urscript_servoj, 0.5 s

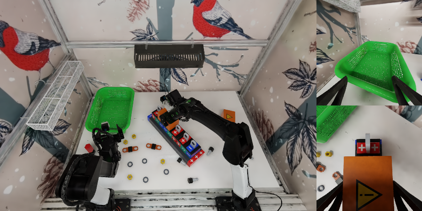R joints 38 119 107 -48 0 0, 419 5 141, 39 29 -87, 59 -81 0, 90. L joints -5 85 11 69 -24 -1, 354 340 135, 94 32 -11, 32 -95 -2, 90. Camera -111 72 887, 64 -1 -77, -2 -100 0
servoj([0.6547, 2.0777, 1.8753, -0.8375, 0.0034, -0.0029]) # right
rq_move(0) # right
servoj([-0.0803, 1.4849, 0.1856, 1.1985, -0.4105, -0.0232]) # left
rq_move(0) # left

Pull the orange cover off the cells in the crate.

servoj([0.6547, 2.0779, 1.8753, -0.8372, 0.0015, -0.0013]) # right
rq_move(168) # right
